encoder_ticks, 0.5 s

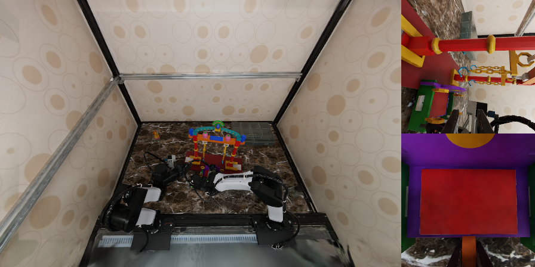R joints 69 113 69 -41 28 78, 208 3 28, 47 -10 -88, -19 -98 1, 12. L joints -13 77 9 55 38 -76, 276 127 133, 59 -79 -19, 5 -20 98, 18. Camera -126 71 897, 65 -2 -76, -2 -100 0
2838,3336,2837,1584,2371,2931,12,1896,2929,2152,2673,2477,1180,18

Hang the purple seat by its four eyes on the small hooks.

2841,3335,2837,1592,2396,2932,0,1896,2929,2152,2673,2477,1180,19
